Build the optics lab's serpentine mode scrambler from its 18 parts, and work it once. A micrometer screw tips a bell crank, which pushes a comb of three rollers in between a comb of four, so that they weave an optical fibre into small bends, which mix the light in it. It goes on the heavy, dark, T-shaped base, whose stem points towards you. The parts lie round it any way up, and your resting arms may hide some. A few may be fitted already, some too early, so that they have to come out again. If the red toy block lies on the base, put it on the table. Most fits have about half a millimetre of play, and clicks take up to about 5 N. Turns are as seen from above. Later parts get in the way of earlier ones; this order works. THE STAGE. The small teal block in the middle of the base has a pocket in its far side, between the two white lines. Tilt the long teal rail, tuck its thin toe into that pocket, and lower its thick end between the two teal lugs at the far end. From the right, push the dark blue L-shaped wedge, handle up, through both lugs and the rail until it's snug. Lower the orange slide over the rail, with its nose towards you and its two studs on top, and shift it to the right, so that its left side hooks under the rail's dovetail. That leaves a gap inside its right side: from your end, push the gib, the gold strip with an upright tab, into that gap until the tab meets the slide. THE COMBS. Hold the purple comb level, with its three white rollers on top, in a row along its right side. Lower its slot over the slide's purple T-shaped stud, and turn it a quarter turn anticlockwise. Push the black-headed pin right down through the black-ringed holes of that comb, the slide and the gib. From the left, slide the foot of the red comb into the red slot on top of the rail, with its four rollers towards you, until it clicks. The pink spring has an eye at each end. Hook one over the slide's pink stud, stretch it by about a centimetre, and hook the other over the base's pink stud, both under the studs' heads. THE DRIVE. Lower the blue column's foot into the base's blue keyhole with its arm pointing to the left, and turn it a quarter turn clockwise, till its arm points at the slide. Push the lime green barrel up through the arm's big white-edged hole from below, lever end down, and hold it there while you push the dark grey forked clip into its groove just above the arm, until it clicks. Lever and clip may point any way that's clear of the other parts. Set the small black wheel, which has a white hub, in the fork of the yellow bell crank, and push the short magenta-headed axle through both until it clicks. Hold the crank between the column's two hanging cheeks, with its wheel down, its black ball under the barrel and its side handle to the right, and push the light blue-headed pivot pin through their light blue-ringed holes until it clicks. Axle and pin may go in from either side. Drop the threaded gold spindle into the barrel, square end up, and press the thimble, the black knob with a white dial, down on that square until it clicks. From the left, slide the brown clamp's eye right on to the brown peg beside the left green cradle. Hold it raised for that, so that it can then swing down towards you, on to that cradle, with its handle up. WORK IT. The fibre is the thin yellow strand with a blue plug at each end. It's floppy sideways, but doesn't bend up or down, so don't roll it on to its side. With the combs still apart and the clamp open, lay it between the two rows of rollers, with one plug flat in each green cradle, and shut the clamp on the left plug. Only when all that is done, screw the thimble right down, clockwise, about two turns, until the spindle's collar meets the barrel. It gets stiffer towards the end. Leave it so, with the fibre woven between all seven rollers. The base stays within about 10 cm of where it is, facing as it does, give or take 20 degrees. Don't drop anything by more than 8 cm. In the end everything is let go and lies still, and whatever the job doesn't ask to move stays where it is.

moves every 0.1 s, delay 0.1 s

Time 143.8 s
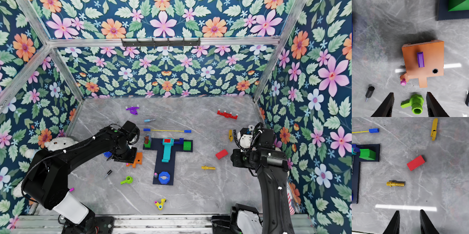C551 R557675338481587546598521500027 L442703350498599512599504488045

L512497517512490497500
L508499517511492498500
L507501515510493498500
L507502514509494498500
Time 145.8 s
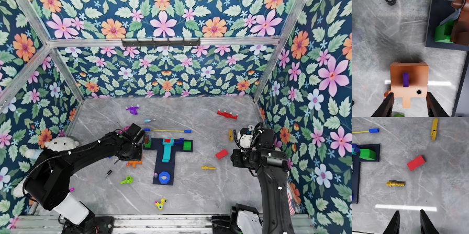C551 R557675338481587546598521500027 L446705356499596527600500501045

L497508502500500501537
L498512503500500501520
L499514505
L500513505
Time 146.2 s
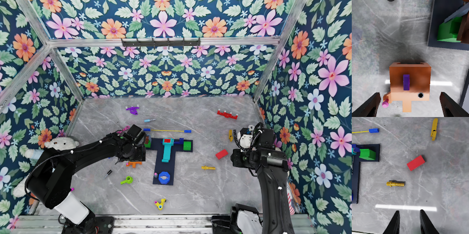C551 R557675338481587546598521500027 L446708356498597526600502501082

L500511506
L500509506
L500505505
L499506505
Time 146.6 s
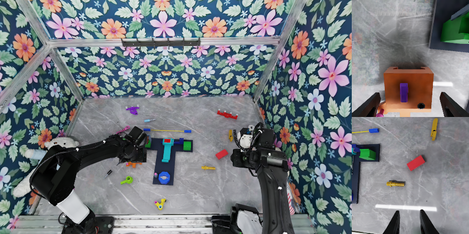C551 R557675338481587546598521500027 L446712357498597526600501501082

L498506505
L498508505
L497508504
L497505504
